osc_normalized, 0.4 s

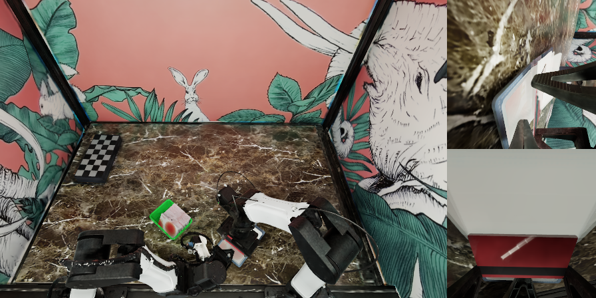R 159 -122 27, -15 12 -98, -62 -78 0, 85. L 135 -106 18, 62 -59 -52, 39 -34 86, 0. Camera -128 -75 881, 63 -1 -77, 0 -100 1

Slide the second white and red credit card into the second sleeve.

[0.000, 0.004, 0.000, 0.000, 0.000, 0.000, -0.73, 0.000, 0.000, 0.000, 0.000, 0.000, 0.000, 1.00]
